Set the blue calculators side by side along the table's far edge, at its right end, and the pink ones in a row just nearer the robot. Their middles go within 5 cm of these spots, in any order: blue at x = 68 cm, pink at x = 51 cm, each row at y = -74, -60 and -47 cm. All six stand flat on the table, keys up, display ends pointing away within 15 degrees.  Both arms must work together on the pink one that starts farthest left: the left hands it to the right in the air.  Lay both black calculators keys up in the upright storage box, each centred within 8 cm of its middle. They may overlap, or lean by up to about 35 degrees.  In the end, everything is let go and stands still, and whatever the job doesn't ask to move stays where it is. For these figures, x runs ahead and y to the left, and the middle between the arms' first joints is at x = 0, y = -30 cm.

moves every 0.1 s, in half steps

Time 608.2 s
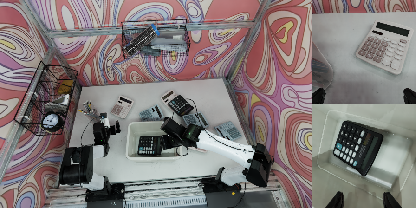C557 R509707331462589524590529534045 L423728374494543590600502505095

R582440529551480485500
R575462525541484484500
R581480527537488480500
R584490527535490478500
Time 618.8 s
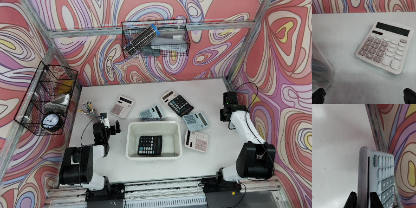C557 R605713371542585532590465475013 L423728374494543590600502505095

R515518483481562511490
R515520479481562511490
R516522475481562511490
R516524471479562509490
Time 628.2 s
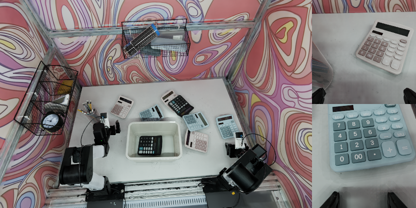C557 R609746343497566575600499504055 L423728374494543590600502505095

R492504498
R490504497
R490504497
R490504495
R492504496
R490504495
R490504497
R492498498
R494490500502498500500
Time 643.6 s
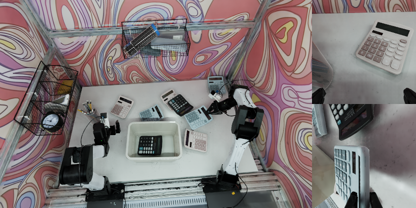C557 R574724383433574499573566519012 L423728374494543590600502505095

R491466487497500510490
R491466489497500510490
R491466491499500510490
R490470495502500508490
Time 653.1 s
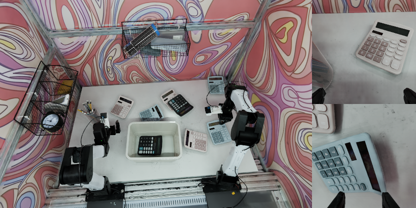C557 R593727371491599490513511599041 L423728374494543590600502505095

R511500489533544518514
R510506493533544520514
R512510493533544520507
R515510491533546520500
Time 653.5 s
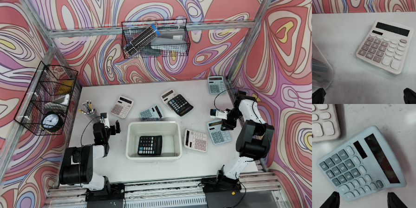C557 R595727363481598504535503594055 L423728374494543590600502505095

R515514489533546520500
R515514489535546520500
R515516489535544520500
R515516487535544520500
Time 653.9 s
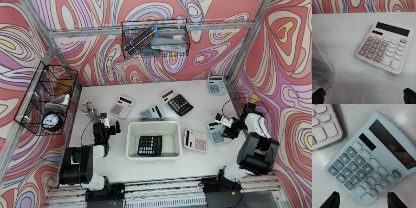C557 R597730354475595520557498582055 L423728374494543590600502505095

R515516487535544518500
R515516487533544518500
R513516487533544518500
R513518489533544518500
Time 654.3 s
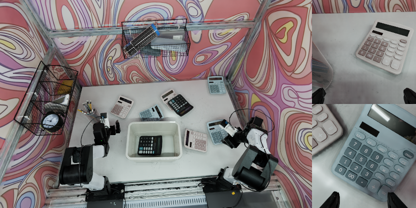C557 R597733346473589537575496565055 L423728374494543590600502505095

R511520487533544518500
R513518487533544516500
R513518489533544516500
R515516491533544514500
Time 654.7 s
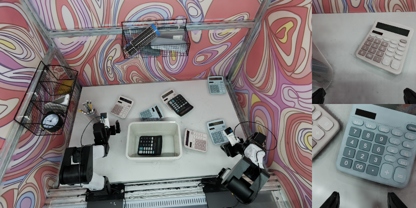C557 R597739338476582552590499544055 L423728374494543590600502505095

R514518493531542514500
R514516497529538512500
R514510503526528508500
R515510513520516503500
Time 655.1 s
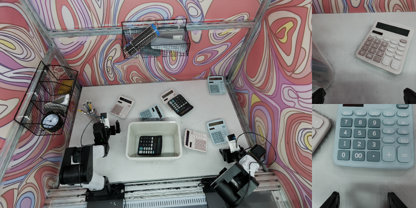C557 R597743334481576563596503526055 L423728374494543590600502505095

R517508519516508499500
R515512519512502497500
R515506517512502495500
R515508515510502495500
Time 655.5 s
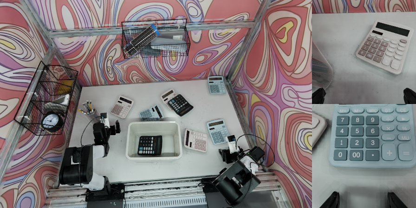C557 R597745335482573565597503523055 L423728374494543590600502505095

R515508517510502495500
R515512515508500496500
R513514513508500496500
R513510511506500494500
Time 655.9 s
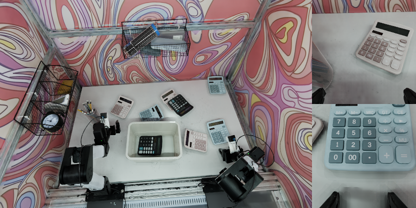C557 R598746336482571568597503523055 L423728374494543590600502505095

R510510507504500494500
R508510502
R506510502
R506510500
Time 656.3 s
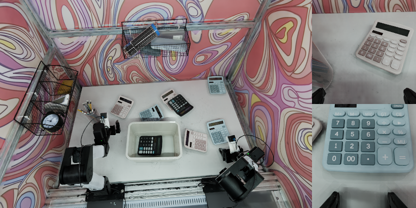C557 R598746337482570569597501524055 L423728374494543590600502505095

R506510500
R506508500
R504508498
R502508496
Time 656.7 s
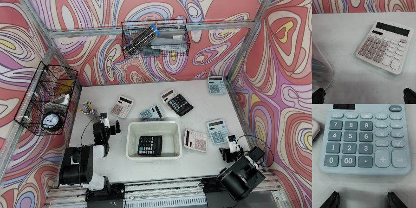C557 R598746337483569570597500524055 L423728374494543590600502505095

R500508494
R500508494
R504498496
R508490498498502496500
R509488509500502494500
R513484521504504492500
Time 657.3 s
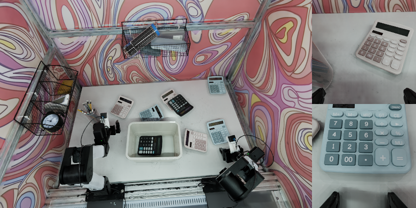C557 R599746337484570569597500523055 L423728374494543590600502505095

R512484531508504495500
R512484537510502493500
R510484541512502495500
R507484545512502495500
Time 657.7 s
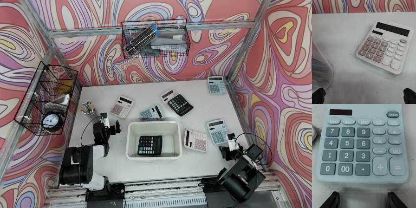C557 R598746340484569571597499523055 L423728374494543590600502505095

R507482549514502497500
R507480551514500497500
R509480553516498497500
R509480555516496497500
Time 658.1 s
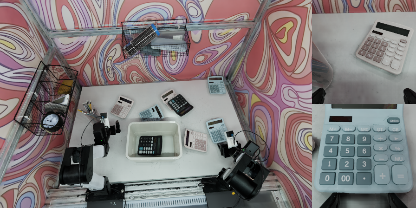C557 R597746345483567572597499524055 L423728374494543590600502505095

R508478559516496495500
R506478560516494495500
R506478562516494495500
R506478564516496495500
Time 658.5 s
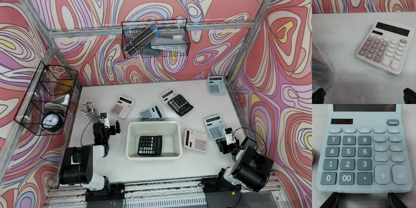C557 R596746352479563574596500528055 L423728374494543590600502505095

R506478564514496495500
R504478564514496497500
R504478564514498497500
R502476566516498497500
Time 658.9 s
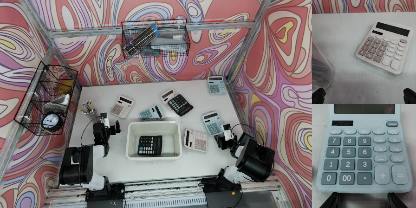C557 R594746358476561576595500531055 L423728374494543590600502505095

R500478564514500497500
R498478566514500497500
R498478566514500499500
R498478566516502499500
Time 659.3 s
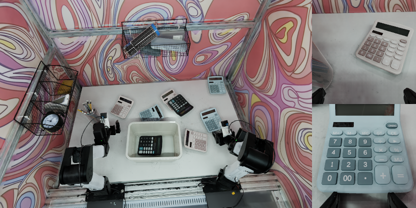C557 R592746365474558577595500532055 L423728374494543590600502505095

R496476564514502499500
R494476564514504499500
R492478562512504501500
R492480562512504501500
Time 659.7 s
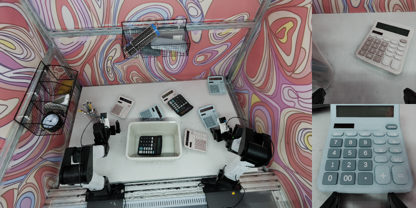C557 R590746371473556578595500532055 L423728374494543590600502505095

R492482562510506501500
R490482562508506500500
R488484565506508500500
R488484567506508500500
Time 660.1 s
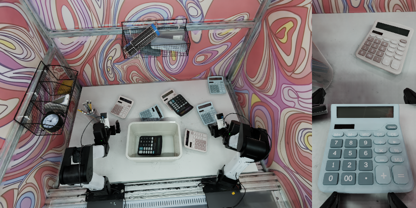C557 R587746378474556579595501531055 L423728374494543590600502505095

R487486573506510500500
R485490575506512500500
R483492579504514500500
R481494581504514500500
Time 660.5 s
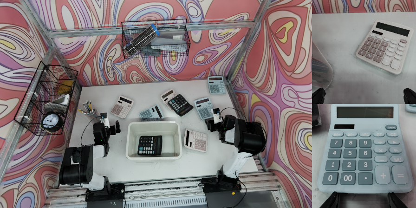C557 R584746388476555580596500529055 L423728374494543590600502505095

R481496583502516500500
R483498583502518500500
R483498581502518500500
R483498581500518500500
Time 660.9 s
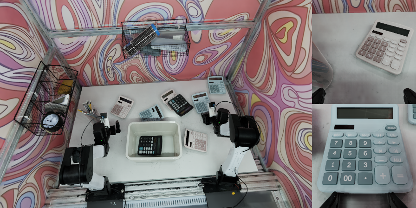C557 R580746398480555581597500524055 L423728374494543590600502505095

R487500575500518500500
R490500568500516500500
R491500556500514500500
R496500538500510500500
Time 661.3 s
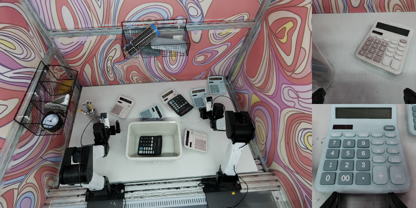C557 R578746409485555582598500518055 L423728374494543590600502505095

R494502534500508500500
R494502532500508500500
R492502534500508500500
R490502531500506500500
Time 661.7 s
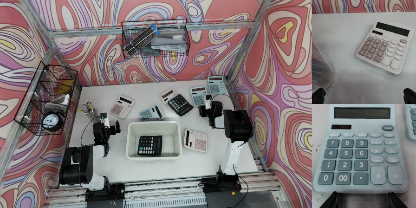C557 R578746412487555583599500515055 L423728374494543590600502505095

R490502527
R490502527
R490502527500504500500
R491502523
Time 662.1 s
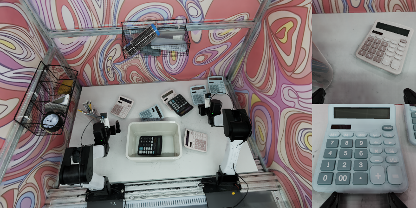C557 R578746415488555583599500514055 L423728374494543590600502505095

R491502517
R491502513
R493504512
R493504512
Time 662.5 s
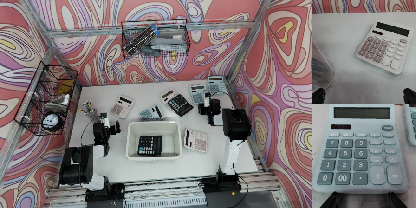C557 R577746416489555583599500513055 L423728374494543590600502505095

R493502510
R496502504
R496502502
hold
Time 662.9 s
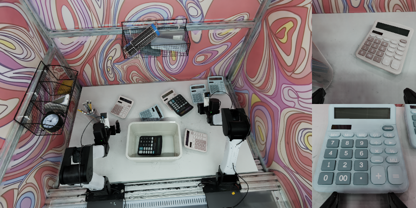C557 R577746417490554583599500512055 L423728374494543590600502505095

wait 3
R495504522500504500500
R489502545500506500500
R492502540498506500500
R496504536498508500500
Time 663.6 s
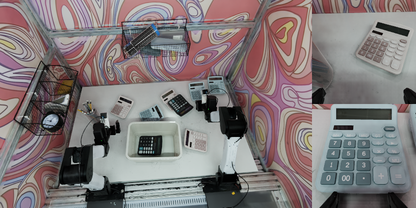C557 R575746423490554584599500512055 L423728374494543590600502505095

R500504530496508500500
R502504536498508500500
R502504526498508500500
R505504520496508500500
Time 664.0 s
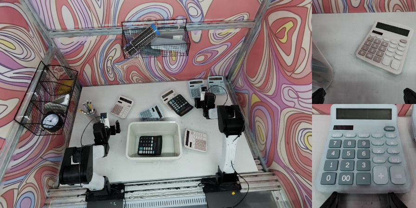C557 R574746429493554584600500509055 L423728374494543590600502505095

R505504518496506500500
R505504518498506500500
R505504516
R505504514
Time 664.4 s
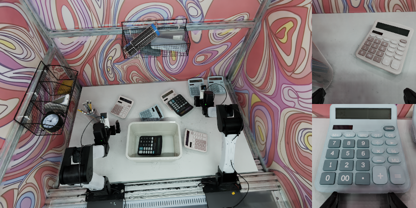C557 R573746432494554584600500507055 L423728374494543590600502505095

R503504516
R503504512498504500500
R504504506
R506504500
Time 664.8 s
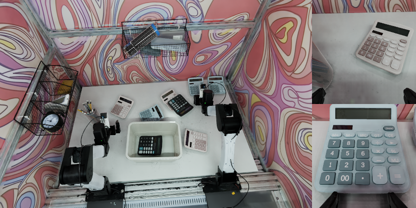C557 R573746434494554584600500507055 L423728374494543590600502505095

R506504500
R506504500
R506504500
R504504498
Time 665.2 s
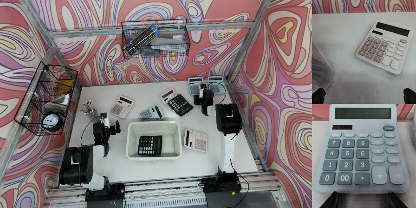C557 R573746435495554584600500506055 L423728374494543590600502505095

R504504498
R504504498
R504504498
R504504498
R504504498
R504504498
R504504498
R504504498
R502504498
R502504498
R502504498
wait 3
R503488480498502500500
R506472462498504502500
R515456457491514511489
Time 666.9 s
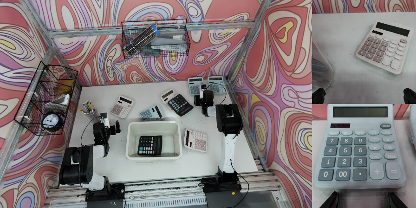C557 R574746432497555583600500504053 L423728374494543590600502505095

R516436461487522523489
R504426464486528533493
R490414463488530539500
R474406458491530544500
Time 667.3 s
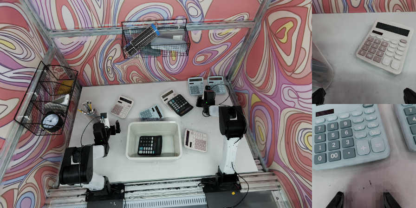C557 R576744424501567574598512487044 L423728374494543590600502505095

R463402456495528546500
R445406449497526548500
R435414444499526548500
R432420440499526548500
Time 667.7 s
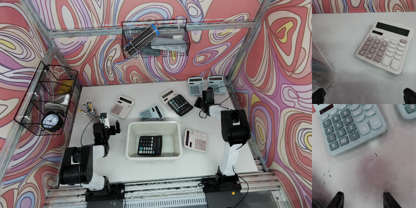C557 R571740415499573568592527472044 L423728374494543590600502505095

R432422440499528548500
R448426463506520538500
R450428465506522536500
R446432459506522538500
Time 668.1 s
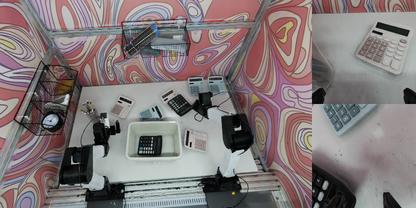C557 R564737405495578563582539458044 L423728374494543590600502505095

R452434465508518535500
R446430461508518537500
R444430461510522541500
R450434469510518535500
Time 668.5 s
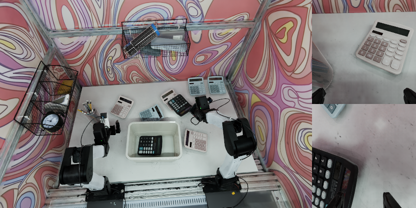C557 R557736395491581558569548445044 L423728374494543590600502505095

R448436469510516535500
R453436477512516535500
R456440473510516533500
R459440483512512529500
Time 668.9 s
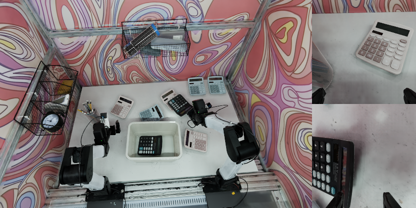C557 R552735388487582556557553437044 L423728374494543590600502505095

R463440490514510527500
R466444494515510525500
R466444496515508523500
R466442500517506523500
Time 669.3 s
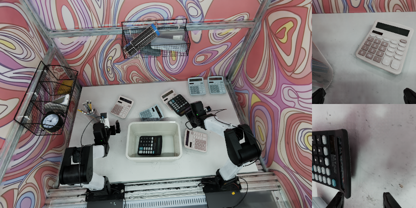C557 R549735384485582555549555432044 L423728374494543590600502505095

R470442502517506521500
R472442502517506521500
R470440504519504521500
R472440506519502519500
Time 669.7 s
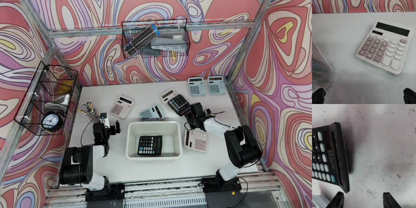C557 R548736382484582555543556429044 L423728374494543590600502505095

R475440513521500515500
R477438519521498513500
R479440519521496511500
R479440519521496511500
